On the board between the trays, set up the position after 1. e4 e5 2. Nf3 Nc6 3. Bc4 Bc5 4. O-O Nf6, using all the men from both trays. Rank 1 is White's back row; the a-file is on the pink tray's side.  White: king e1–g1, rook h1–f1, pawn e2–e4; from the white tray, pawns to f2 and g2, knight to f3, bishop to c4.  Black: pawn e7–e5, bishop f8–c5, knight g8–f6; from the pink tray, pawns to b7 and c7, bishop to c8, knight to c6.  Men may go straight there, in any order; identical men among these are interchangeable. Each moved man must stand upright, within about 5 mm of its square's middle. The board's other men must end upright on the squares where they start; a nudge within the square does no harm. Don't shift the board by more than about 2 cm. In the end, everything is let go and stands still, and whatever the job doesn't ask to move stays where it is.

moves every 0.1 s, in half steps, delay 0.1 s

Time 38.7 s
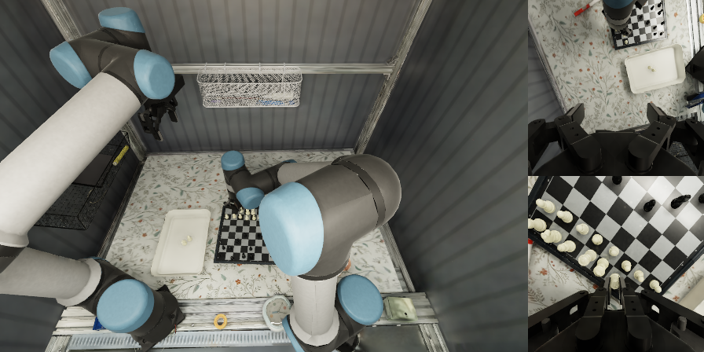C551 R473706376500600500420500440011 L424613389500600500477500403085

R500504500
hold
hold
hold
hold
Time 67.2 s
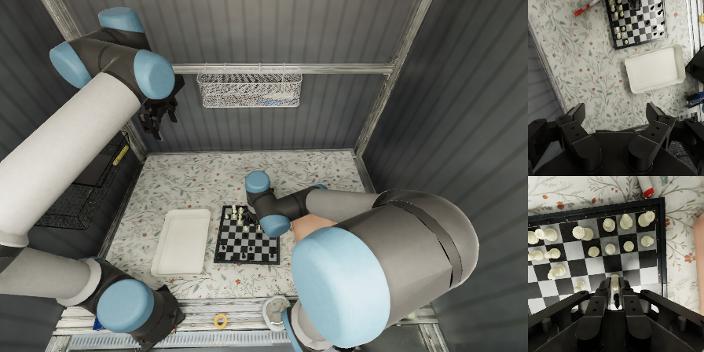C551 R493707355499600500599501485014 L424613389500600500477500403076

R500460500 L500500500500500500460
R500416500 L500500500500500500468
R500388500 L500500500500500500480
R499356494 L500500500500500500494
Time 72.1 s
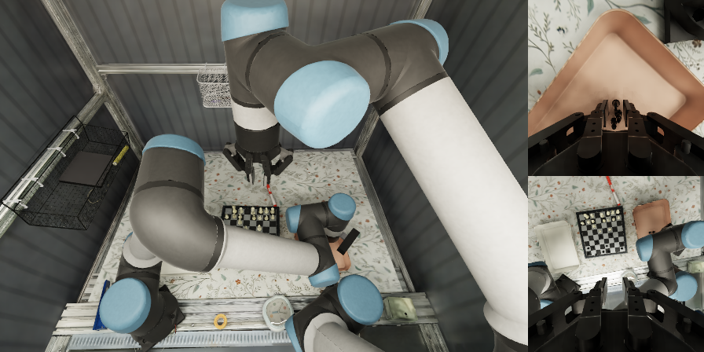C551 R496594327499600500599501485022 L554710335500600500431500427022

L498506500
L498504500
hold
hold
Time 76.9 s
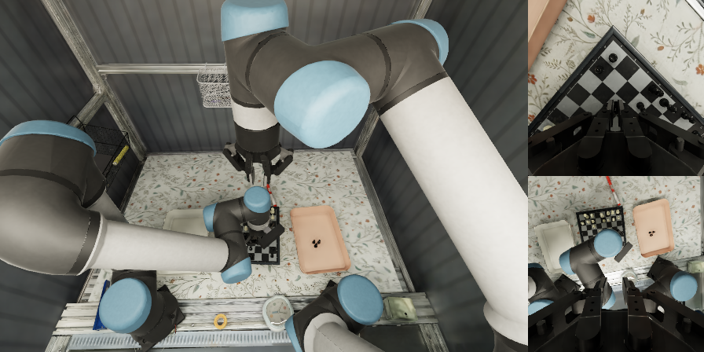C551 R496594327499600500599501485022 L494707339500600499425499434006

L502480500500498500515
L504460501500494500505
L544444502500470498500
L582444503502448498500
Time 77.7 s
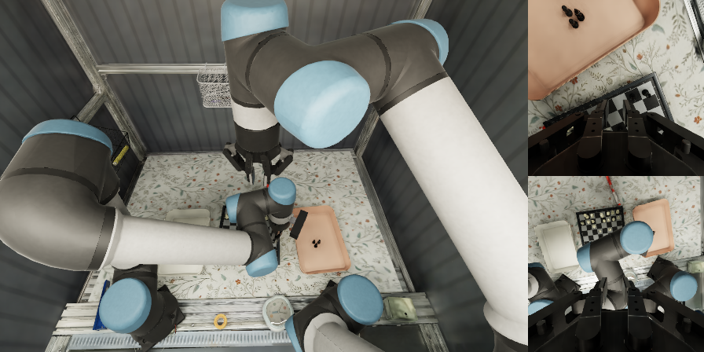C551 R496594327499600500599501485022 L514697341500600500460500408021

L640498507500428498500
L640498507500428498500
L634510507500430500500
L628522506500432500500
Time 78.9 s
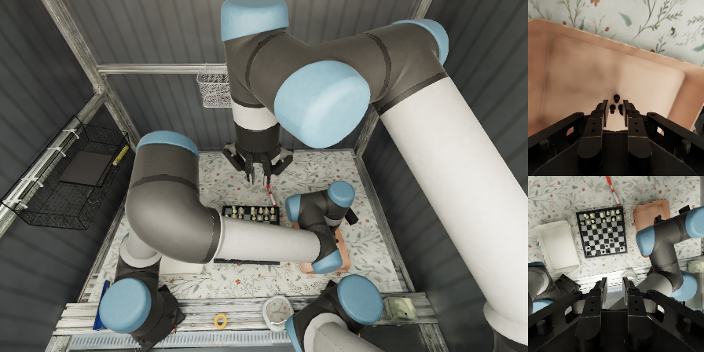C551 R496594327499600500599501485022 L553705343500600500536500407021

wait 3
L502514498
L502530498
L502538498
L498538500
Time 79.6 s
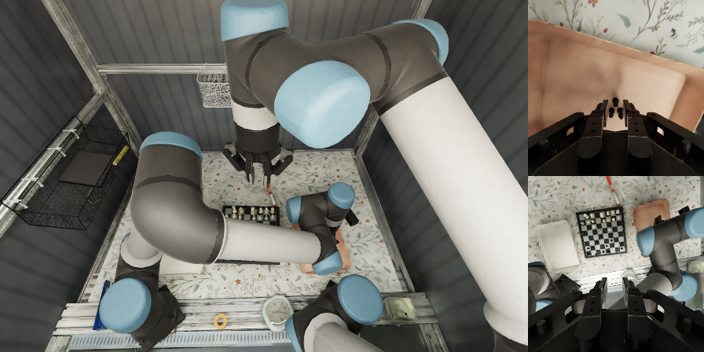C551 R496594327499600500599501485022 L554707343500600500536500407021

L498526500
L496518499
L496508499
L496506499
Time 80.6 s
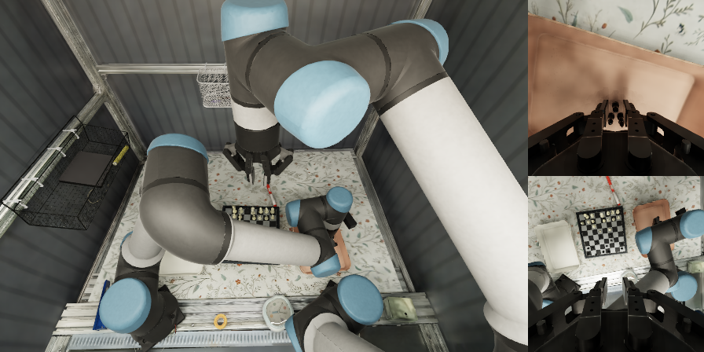C551 R496594327499600500599501485022 L554712343500600500536500407021

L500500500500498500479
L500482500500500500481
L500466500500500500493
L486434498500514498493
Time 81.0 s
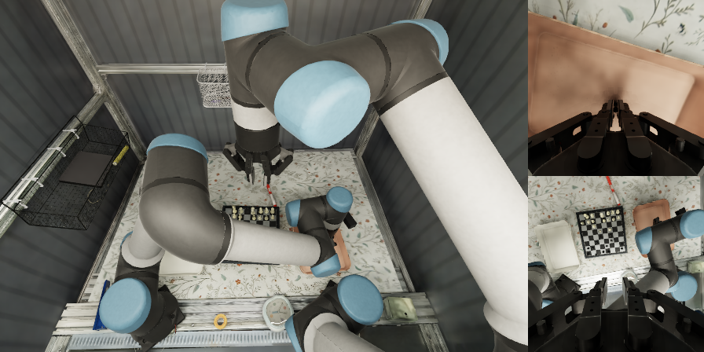C551 R496594327499600500599501485022 L553711343500600499537500407007

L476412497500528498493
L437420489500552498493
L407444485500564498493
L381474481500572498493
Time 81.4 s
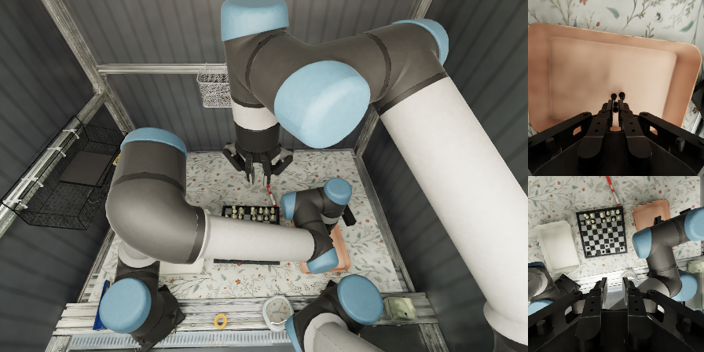C551 R496594327499600500599501485022 L546699341499600499517499401007

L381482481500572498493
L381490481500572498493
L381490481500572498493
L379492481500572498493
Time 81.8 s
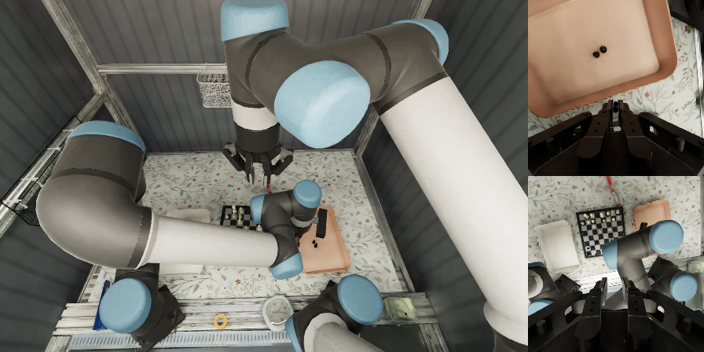C551 R496594327499600500599501485022 L525697337499600499472499404007

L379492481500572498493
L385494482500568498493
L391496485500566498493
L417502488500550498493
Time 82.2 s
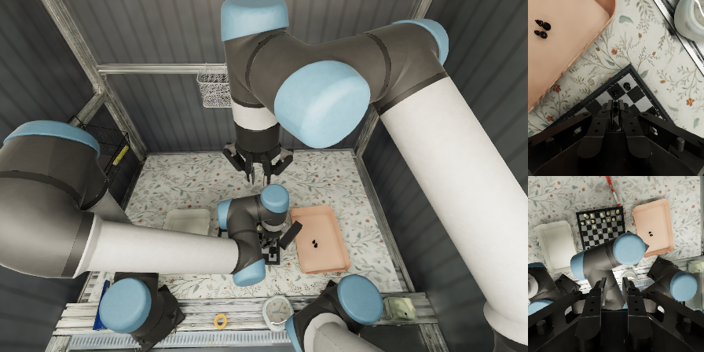C551 R496594327499600500599501485022 L503697334499600499433499425007

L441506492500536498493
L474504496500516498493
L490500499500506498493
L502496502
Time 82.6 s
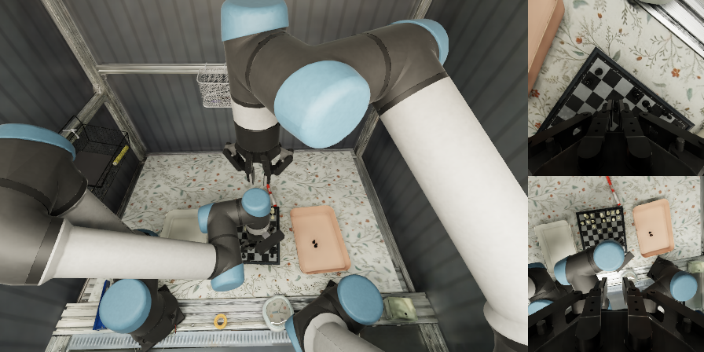C551 R496594327499600500599501485022 L493699332499600499419499441007

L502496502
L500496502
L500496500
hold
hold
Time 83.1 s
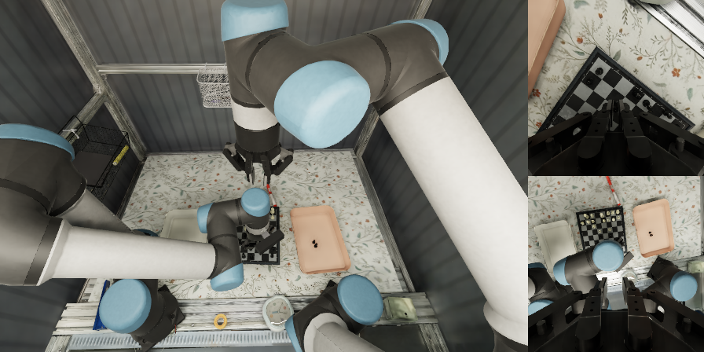C551 R496594327499600500599501485022 L493698332500600500420500441007

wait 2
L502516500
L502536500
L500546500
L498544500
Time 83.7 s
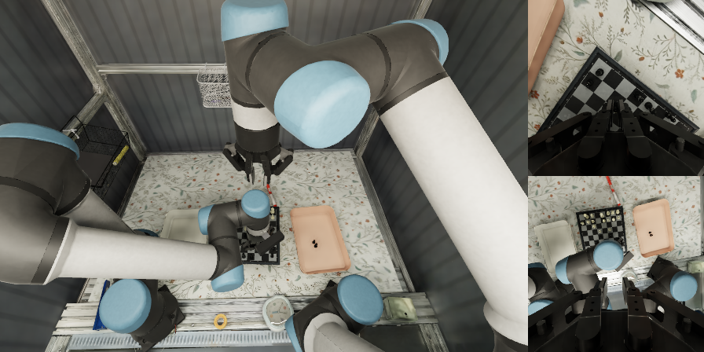C551 R496594327499600500599501485022 L493702332500600500420500441007

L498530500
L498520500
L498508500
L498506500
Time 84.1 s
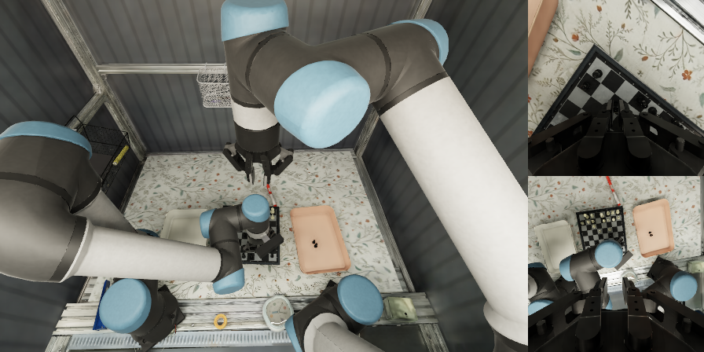C551 R496594327499600500599501485022 L493706332501600500420500441007

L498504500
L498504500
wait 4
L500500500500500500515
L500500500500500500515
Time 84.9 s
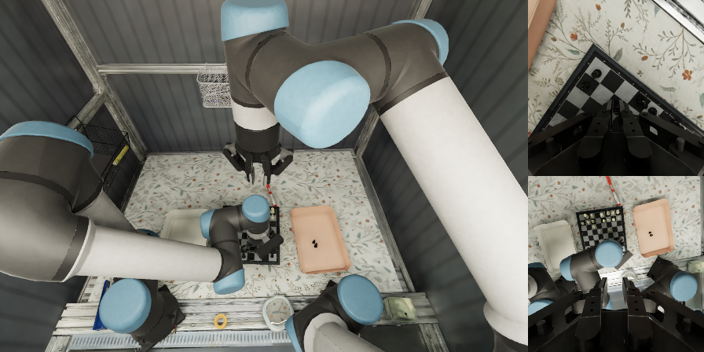C551 R496594327499600500599501485022 L493707332500600500420500441007

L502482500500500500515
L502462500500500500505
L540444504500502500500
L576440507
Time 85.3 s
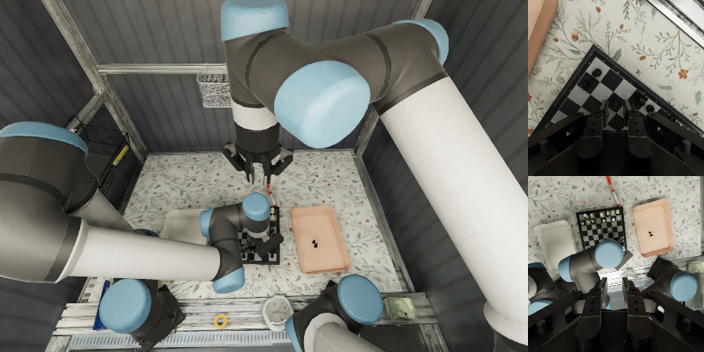C551 R496594327499600500599501485022 L493703332499600499420499441022

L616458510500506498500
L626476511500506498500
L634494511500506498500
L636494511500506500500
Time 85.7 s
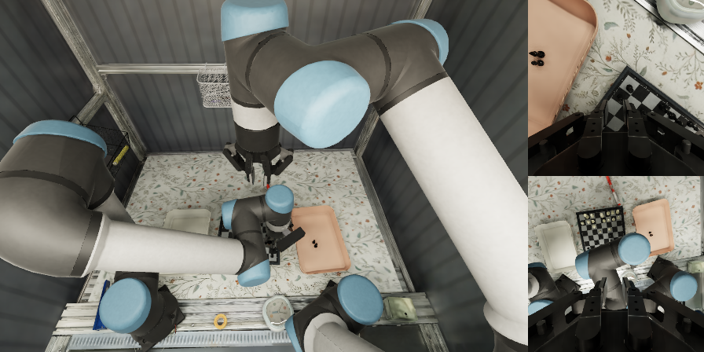C551 R496594327499600500599501485022 L512697334500600499418499443022

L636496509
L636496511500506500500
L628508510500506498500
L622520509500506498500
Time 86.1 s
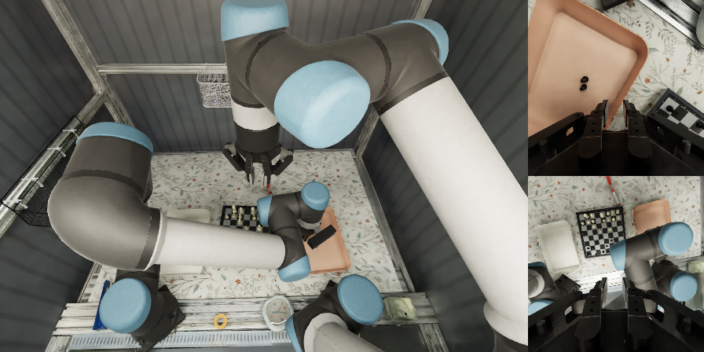C551 R496594327499600500599501485022 L535697336499600499416499445022

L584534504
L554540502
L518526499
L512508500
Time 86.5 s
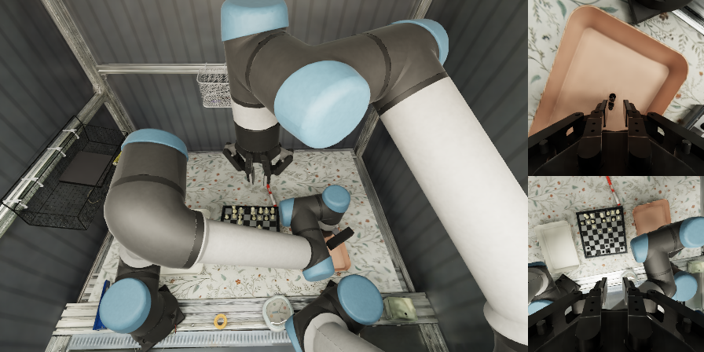C551 R496594327499600500599501485022 L548703337500600499415499447022

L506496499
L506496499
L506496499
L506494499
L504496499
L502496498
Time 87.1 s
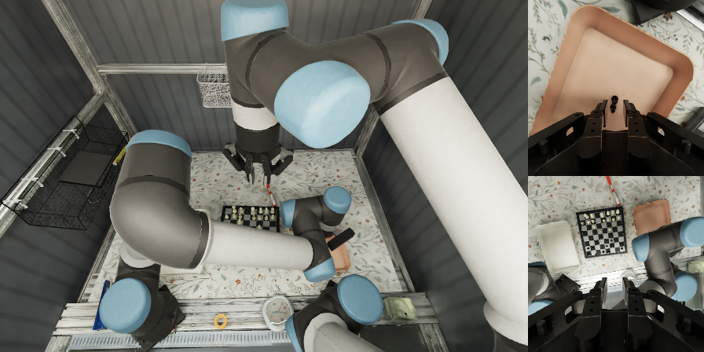C551 R496594327499600500599501485022 L549704337500600499415500447022

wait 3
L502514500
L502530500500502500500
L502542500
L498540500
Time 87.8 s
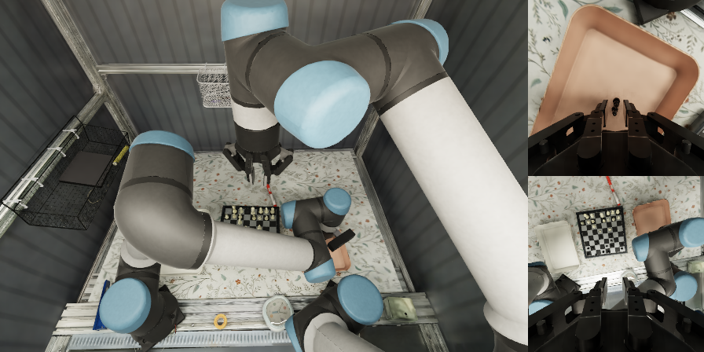C551 R496594327499600500599501485022 L550706337501600500415500448022

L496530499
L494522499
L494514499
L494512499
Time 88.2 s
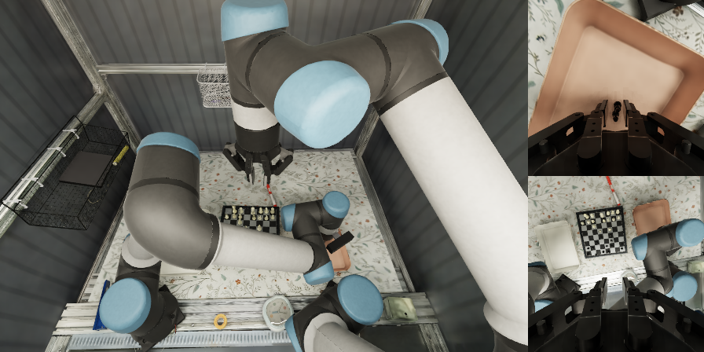C551 R496594327499600500599501485022 L551710337501600500415501448022

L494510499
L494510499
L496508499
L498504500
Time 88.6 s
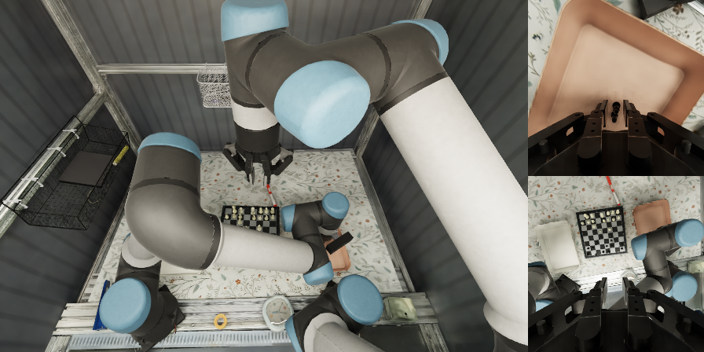C551 R496594327499600500599501485022 L550711337500600499415500448022

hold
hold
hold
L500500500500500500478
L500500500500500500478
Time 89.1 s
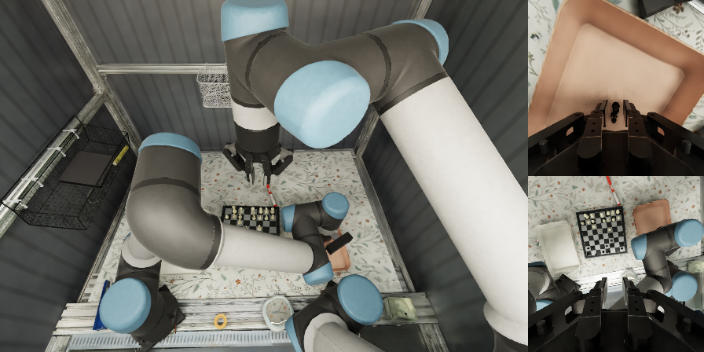C551 R496594327499600500599501485022 L550711337500600499415500448021

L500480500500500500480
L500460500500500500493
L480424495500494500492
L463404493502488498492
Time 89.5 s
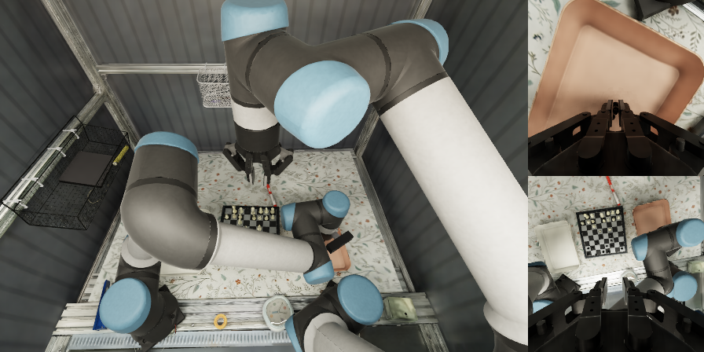C551 R496594327499600500599501485022 L549708337499600499415499448008

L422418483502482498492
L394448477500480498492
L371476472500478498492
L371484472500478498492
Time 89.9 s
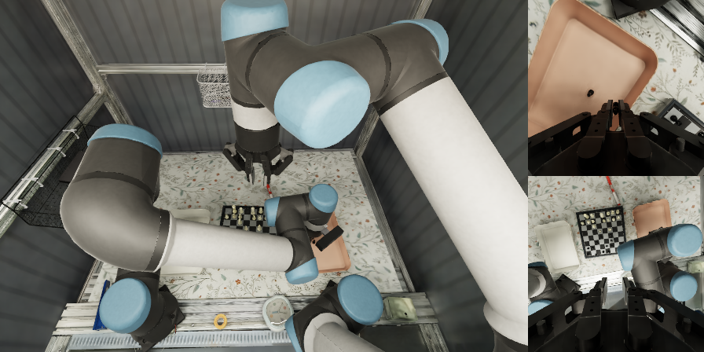C551 R496594327499600500599501485022 L534697334499600500421499439008

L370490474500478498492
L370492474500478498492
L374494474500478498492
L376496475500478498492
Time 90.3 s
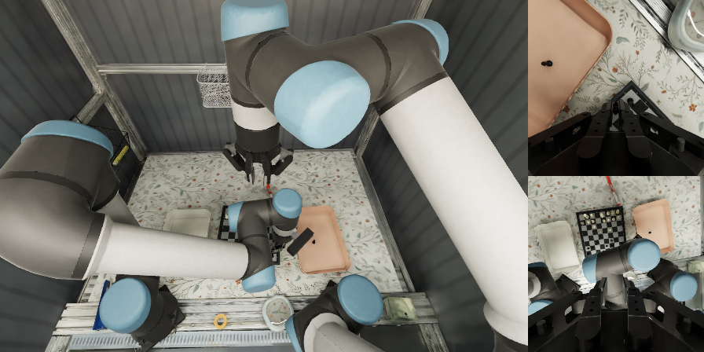C551 R496594327499600500599501485022 L510696329499600500430499429008

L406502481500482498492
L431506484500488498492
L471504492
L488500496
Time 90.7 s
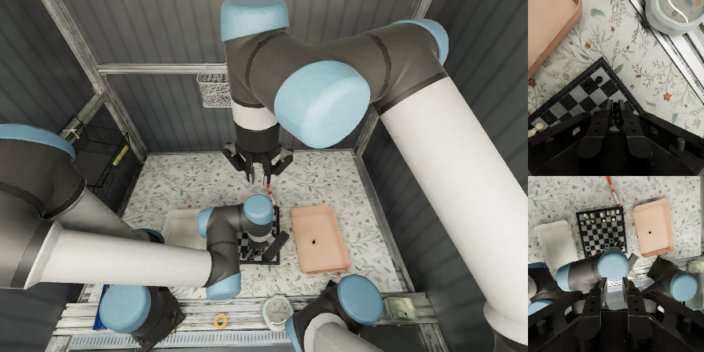C551 R496594327499600500599501485022 L494697326500600500437499422008

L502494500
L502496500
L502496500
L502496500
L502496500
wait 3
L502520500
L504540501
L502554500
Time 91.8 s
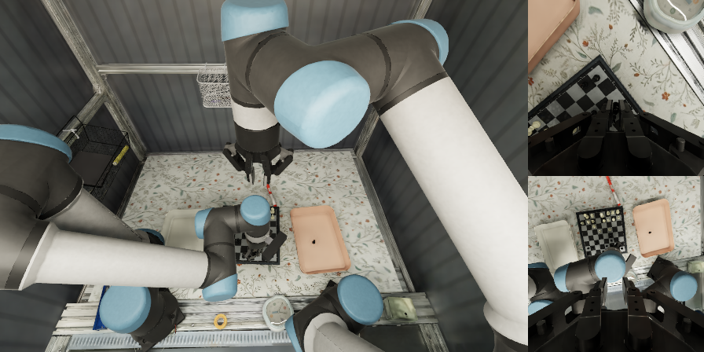C551 R496594327499600500599501485022 L494698325500600500437500422008

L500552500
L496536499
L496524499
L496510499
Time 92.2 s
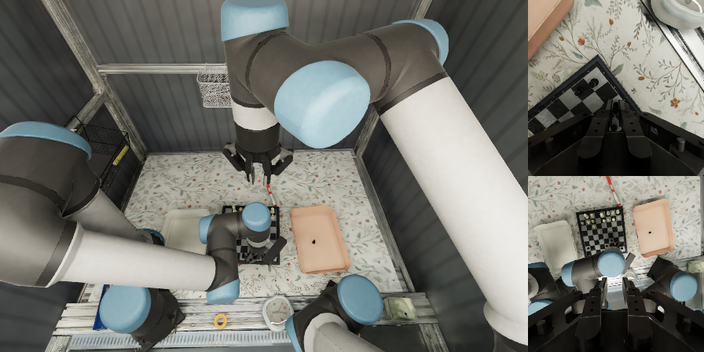C551 R496594327499600500599501485022 L494706326501600500437500422008

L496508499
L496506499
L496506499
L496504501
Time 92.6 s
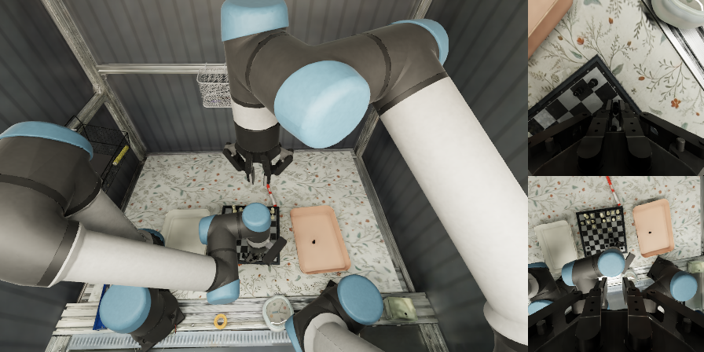C551 R496594327499600500599501485022 L494707325501600500438500422008

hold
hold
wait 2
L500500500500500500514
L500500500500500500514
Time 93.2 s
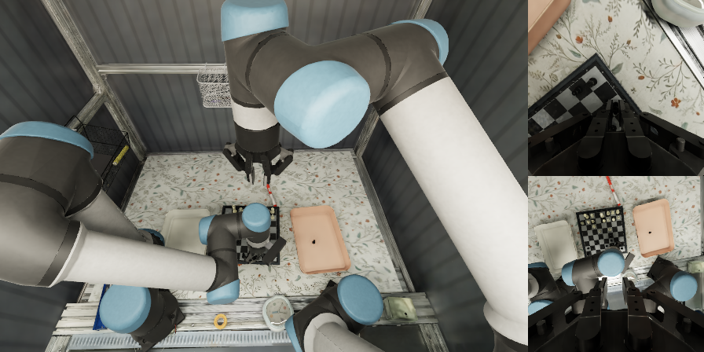C551 R496594327499600500599501485022 L494707326500600500437500422008

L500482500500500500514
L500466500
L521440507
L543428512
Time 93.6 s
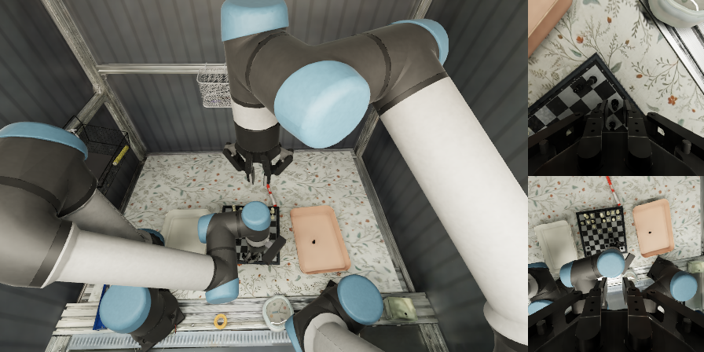C551 R496594327499600500599501485022 L493704326500600500437499422022

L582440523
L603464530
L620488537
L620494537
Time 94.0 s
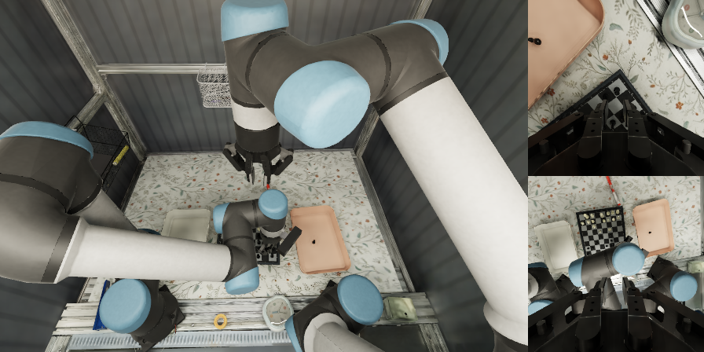C551 R496594327499600500599501485022 L507695330500600500437500422022

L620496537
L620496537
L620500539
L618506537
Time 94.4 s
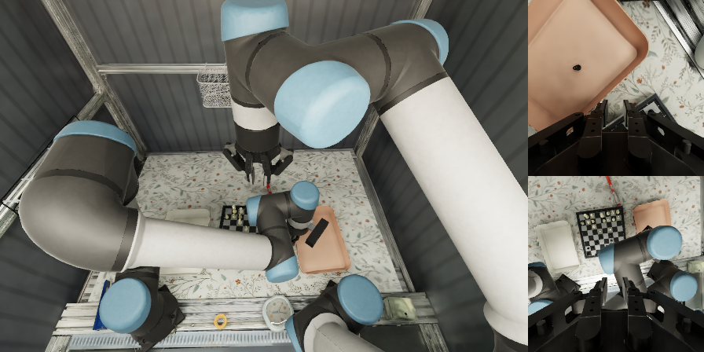C551 R496594327499600500599501485022 L528695336500600500437500422022

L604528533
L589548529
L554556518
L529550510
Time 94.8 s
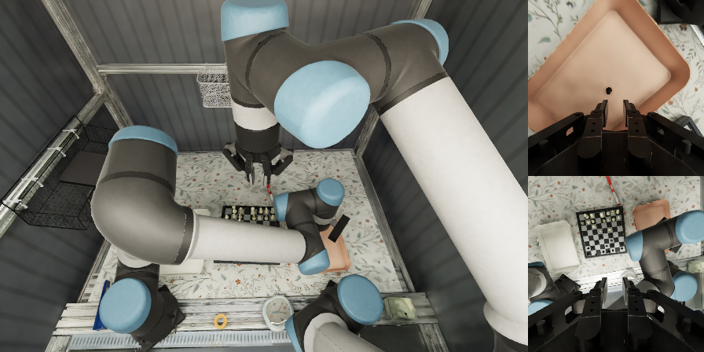C551 R496594327499600500599501485022 L545701341500600500437500422022

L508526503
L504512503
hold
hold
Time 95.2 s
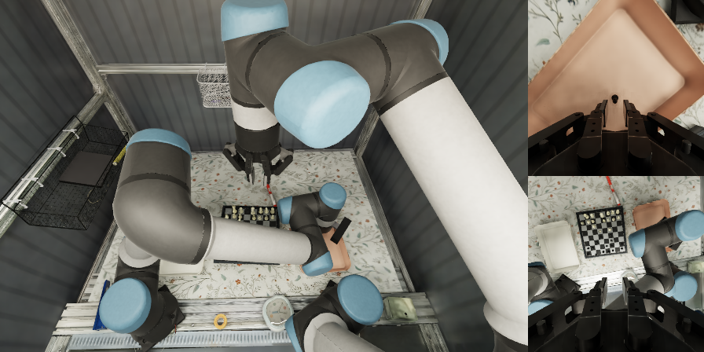C551 R496594327499600500599501485022 L547706342500600500437500422022

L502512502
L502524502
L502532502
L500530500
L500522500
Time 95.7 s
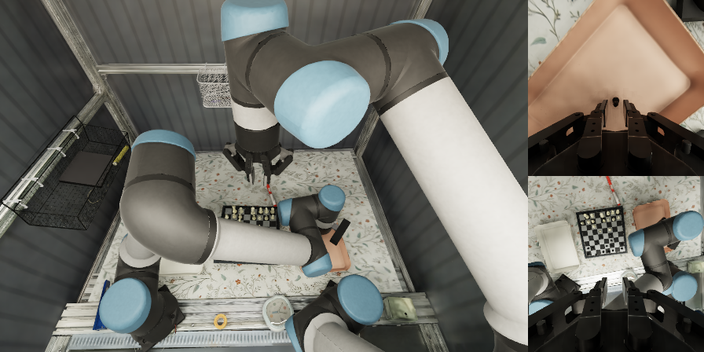C551 R496594327499600500599501485022 L548709342500600500437500422022

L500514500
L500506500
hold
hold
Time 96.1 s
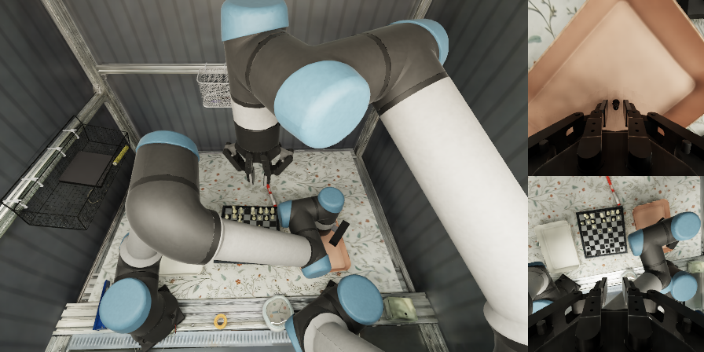C551 R496594327499600500599501485022 L548711342500600500437500422022

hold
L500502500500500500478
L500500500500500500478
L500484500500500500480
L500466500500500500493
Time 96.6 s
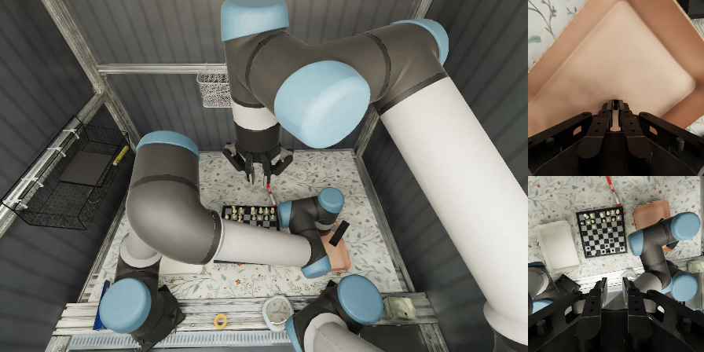C551 R496594327499600500599501485022 L548711342500600500437500422007

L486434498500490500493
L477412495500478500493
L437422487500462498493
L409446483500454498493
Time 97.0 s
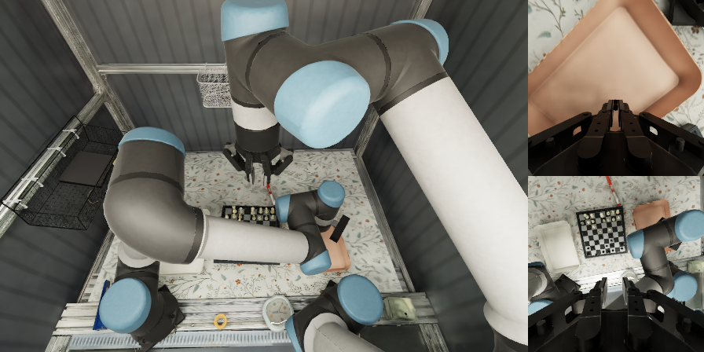C551 R496594327499600500599501485022 L544701342499600500444499417007

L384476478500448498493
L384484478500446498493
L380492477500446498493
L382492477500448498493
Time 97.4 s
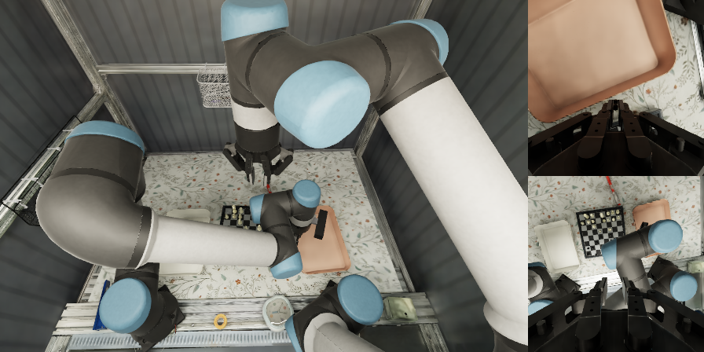C551 R496594327499600500599501485022 L524697338500600500473500404007

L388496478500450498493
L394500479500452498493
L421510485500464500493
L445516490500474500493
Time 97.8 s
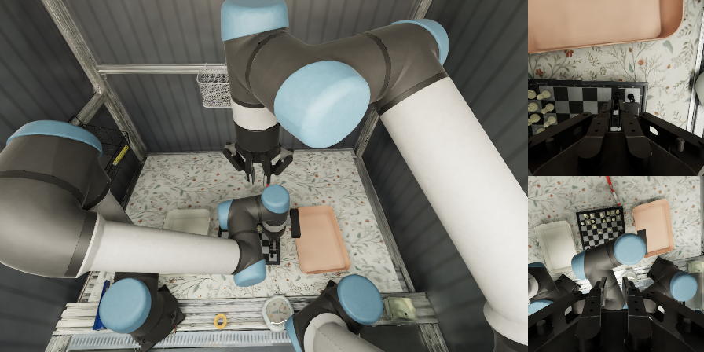C551 R496594327499600500599501485022 L504698334500600500503500400007

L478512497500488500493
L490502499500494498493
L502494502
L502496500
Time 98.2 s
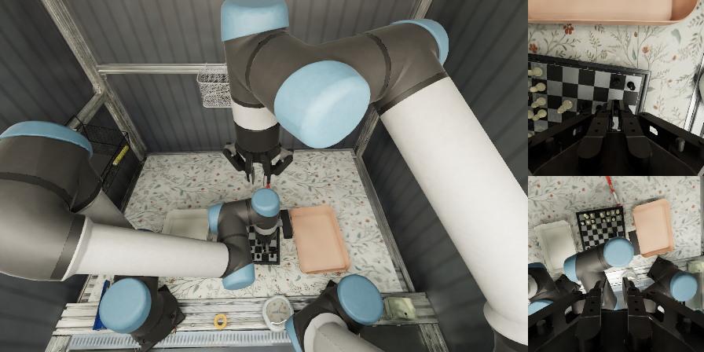C551 R496594327499600500599501485022 L499700333500600500511500401007

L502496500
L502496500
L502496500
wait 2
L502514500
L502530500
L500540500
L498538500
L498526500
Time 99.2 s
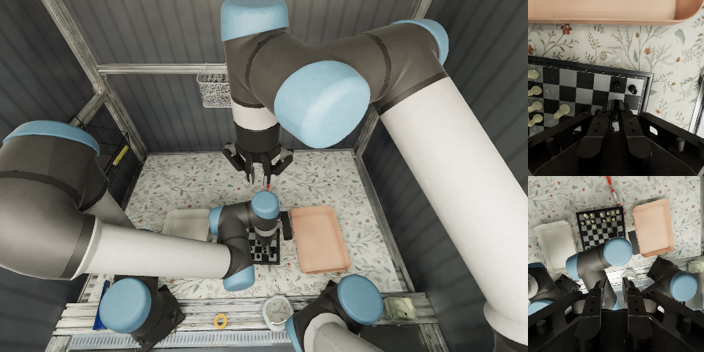C551 R496594327499600500599501485022 L500704333501600500511500401007

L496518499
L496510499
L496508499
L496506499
